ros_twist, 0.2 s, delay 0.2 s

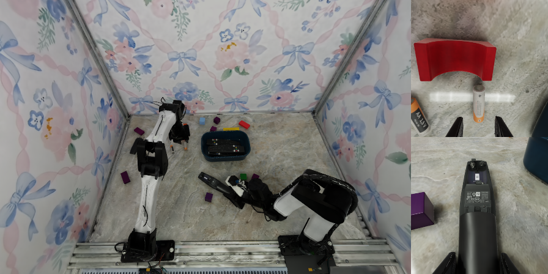R 227 -29 18, 50 70 -51, 82 -58 0, 39. L 496 182 47, 5 -15 -99, 10 -98 15, 32. Camera -118 68 882, 61 0 -80, -3 -100 -2

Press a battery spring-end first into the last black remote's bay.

right_twist: {linear: {x: 0.000, y: 0.000, z: 0.000}, angular: {x: 0.00, y: 0.00, z: 0.00}}
right_gripper: {position: 0.000}
left_twist: {linear: {x: -0.001, y: -0.003, z: -0.027}, angular: {x: 0.01, y: 0.04, z: -0.02}}
left_gripper: {position: 0.032}
